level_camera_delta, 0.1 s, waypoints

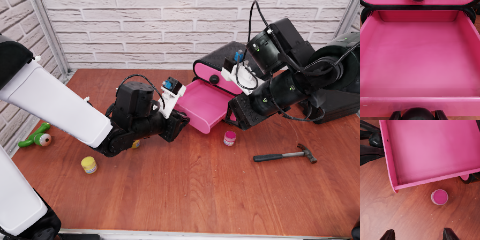R 132 337 379, -32 82 48, 83 0 56, 44. L 0 409 450, 63 42 65, 72 0 -69, 31. Camera 502, -1 68 73, 100 1 0

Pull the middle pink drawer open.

R500500500500500500501 L490500489501500499491
